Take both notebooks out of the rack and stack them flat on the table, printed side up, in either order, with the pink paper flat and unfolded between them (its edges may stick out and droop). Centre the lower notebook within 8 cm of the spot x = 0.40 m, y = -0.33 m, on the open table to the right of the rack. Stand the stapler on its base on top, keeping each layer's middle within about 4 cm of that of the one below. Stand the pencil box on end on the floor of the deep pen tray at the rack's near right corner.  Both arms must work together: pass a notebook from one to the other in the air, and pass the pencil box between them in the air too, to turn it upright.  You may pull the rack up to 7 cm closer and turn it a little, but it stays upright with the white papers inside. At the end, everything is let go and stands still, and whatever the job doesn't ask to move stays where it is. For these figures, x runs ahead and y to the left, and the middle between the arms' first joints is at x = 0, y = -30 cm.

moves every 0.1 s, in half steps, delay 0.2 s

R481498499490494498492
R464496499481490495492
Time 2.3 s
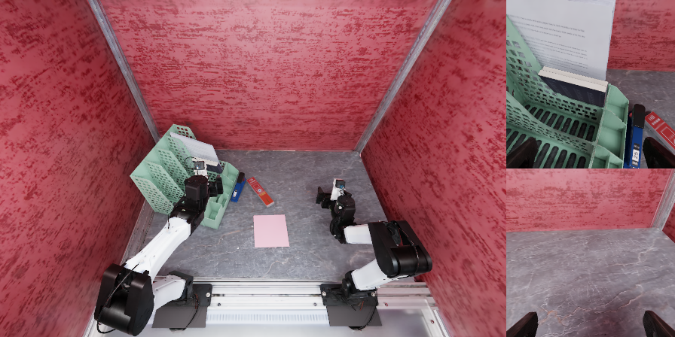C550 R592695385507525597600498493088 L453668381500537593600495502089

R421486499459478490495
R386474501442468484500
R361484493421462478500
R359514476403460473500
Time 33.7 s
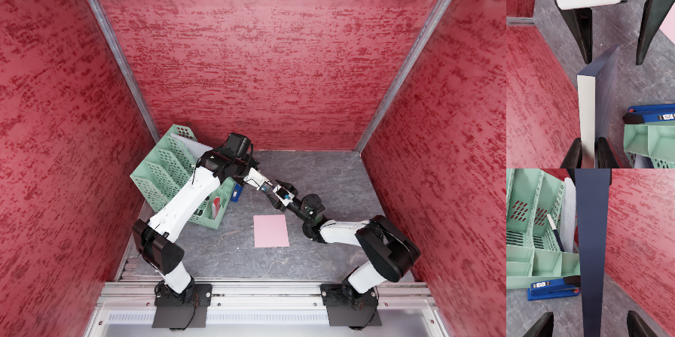C550 R520673372429501570563456564061 L506651373549574547446568450012

R499496502502502501460
R501498503500502500479
R500500500500500500491
R500502500500500500491
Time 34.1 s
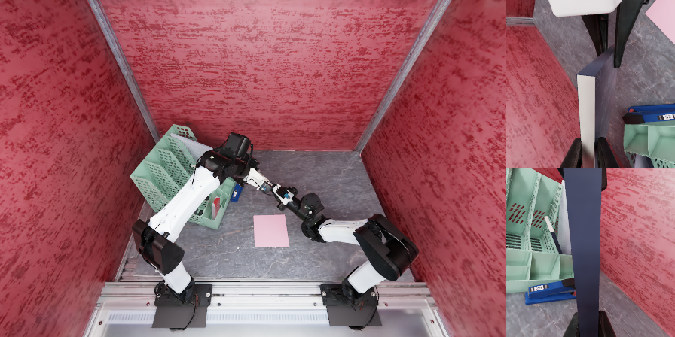C550 R520672373430500571564457563011 L506650373549574547446568450012

R500502500500500500491
hold
hold
hold
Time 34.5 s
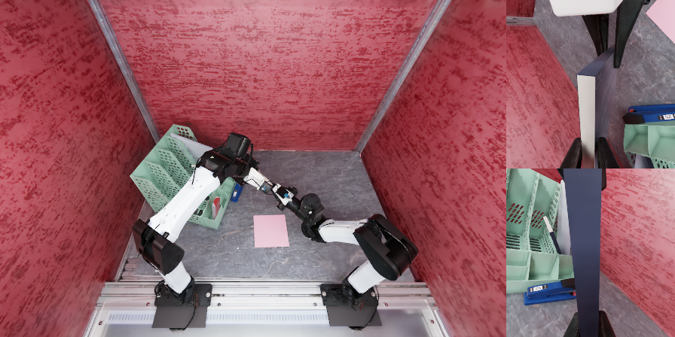C550 R520672373430500571564457563011 L506650374549574547446568450012

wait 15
L500502500500500500535
L500502500500500500535
L501502498498500499526
R501494498 L499504497
R501490498 L499504497
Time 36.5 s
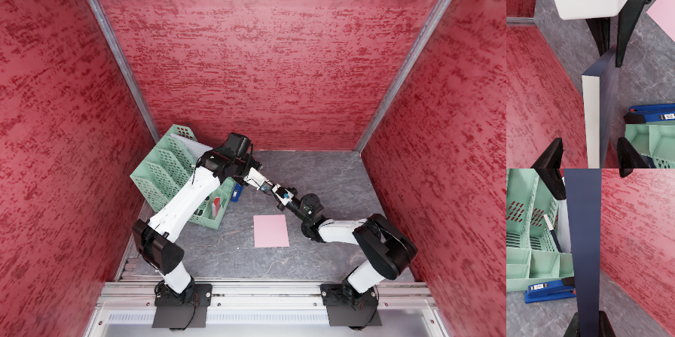C550 R520673373430501571564457564011 L506650374549573547446568450045

R501490498 L499504497
R501490498 L494498493
R501490498 L487490489
R502494501497502507491 L459486489496492500500
R501496503491504512491 L432482489495486502500
R505504508473514532491 L391492499492474503500
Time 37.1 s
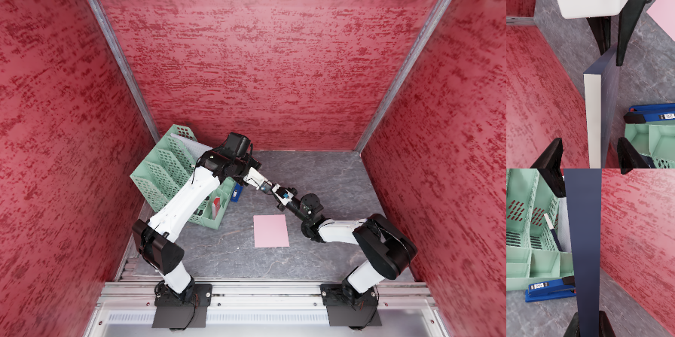C550 R520673373430501571564457564011 L505651374549574547446567449045

R509514516455522551491 L366504508492468505500
R513526527436532572491 L353526518486464508500
R519534533424540584491 L355540530484464509500
R522536538417546592491 L361548536484466509500
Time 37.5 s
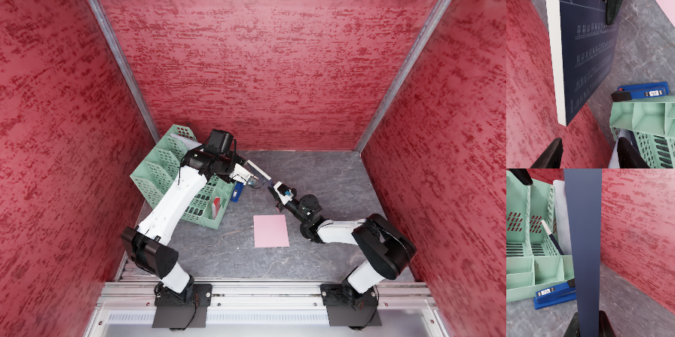C550 R520675374434502575574482565011 L485650378539575553456566439045

R523530541415548598491 L364554542484468509500
R524538544412550599491 L369562546482470508500
R524550544410550598491 L371570551480470507500
R523580539407550597491 L391570548483476506500
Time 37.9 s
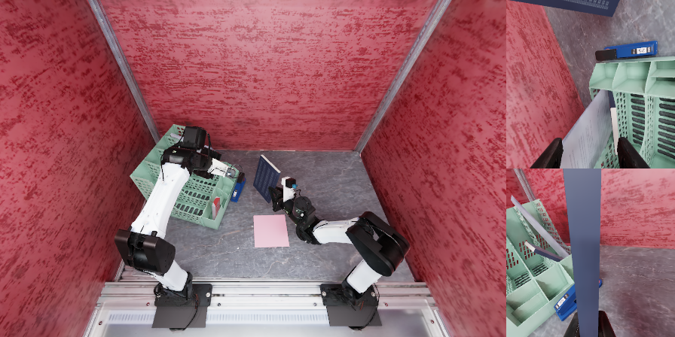C550 R522680378448509585580540545011 L461655387525579556468561428045

R520602536406548594491 L411560547489480506500
R519616533407546591491 L449550543496490505500
R519618529410544589491 L477544543500494504500
R520602527427538572491 L494536532
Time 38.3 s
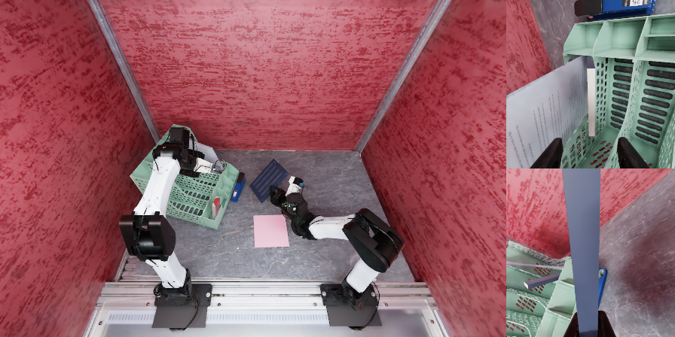C550 R524693382458527587555584500011 L445667394516585551477553419045

R515588521443532559491 L498536523
R506566513466520538491 L500528511
R499548508481510523491 L500520506
R499526508491506512521 L500516504
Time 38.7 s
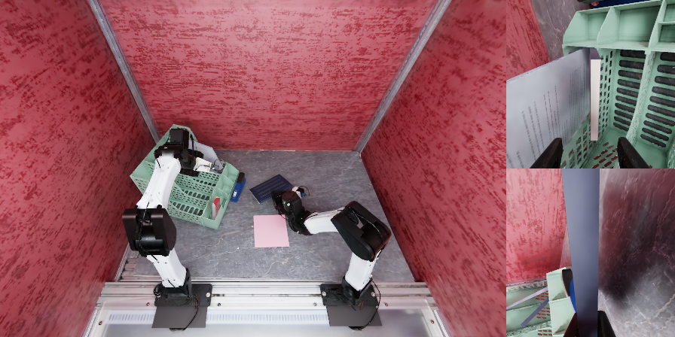C550 R527709384462543582524590464011 L444670398515584553477555420045

R501518509497502503521 L499516502
R505520504491502496523 L500518500
R507524498482500491507 L500518500
R508536495472500485500 L501516498
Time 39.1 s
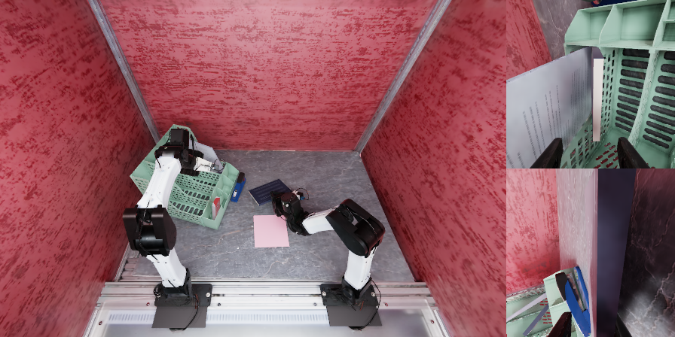C550 R526711384461543581518590461033 L444670398515583553477556420045

R513544490465500480500 L499512497
R517542485467502481500 L499506497
R520538482472502483500
R527528470480502486500
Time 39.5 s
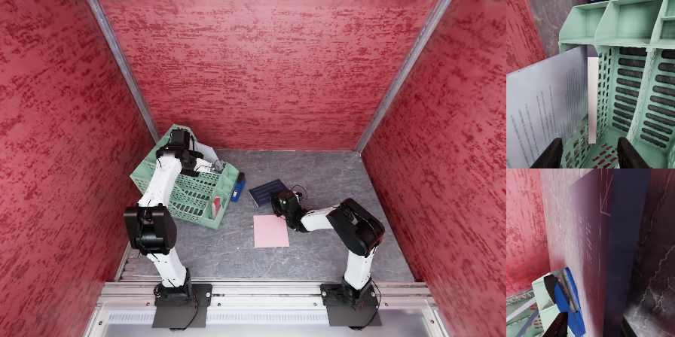C550 R526715384463554576522584451036 L444672398514584552477554419045

R530516462487500489500
R535496449492500493500
R539488438494500493500
R537474437494494487514
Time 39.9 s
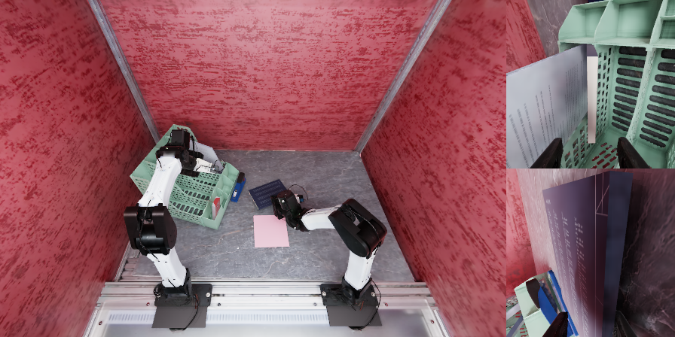C550 R529717379466560572524580445036 L444672398514584552478554419045

R533468436495488479514
R524478445493462452508
R518494449490440425500
R508512458488414399500
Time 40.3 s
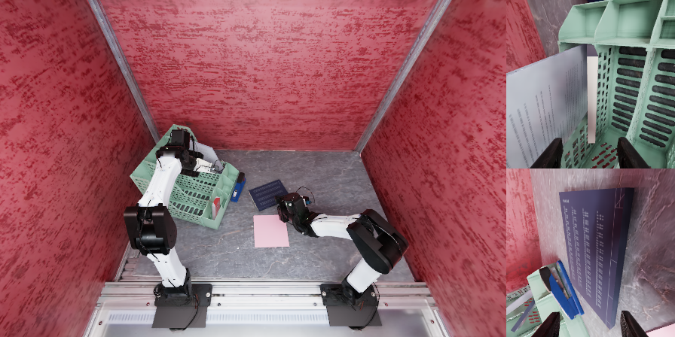C550 R532707372463558573527581449050 L444672398514584552478554419045

R502516462488398386500
R504520461487386377500
R512538453485382368500
R515556444481376371500
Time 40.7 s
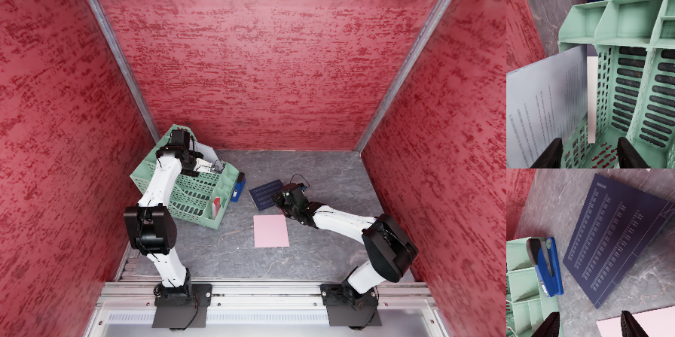C550 R528699373465571561574561472050 L444672398514584552478554419045

R523556440480370374500
R530558445479360393500
R530556451478352408500
R523558451470344422500
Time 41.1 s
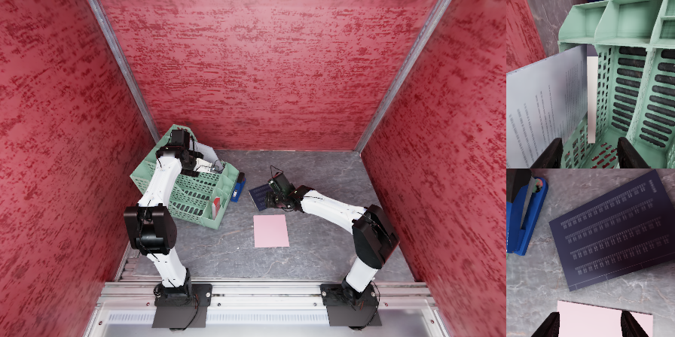C550 R523701371477588542596514524050 L444672398514584552478554419045

R518556449465340431500
R516552453462342438500
R519548450460346444500
R525542447462372453500
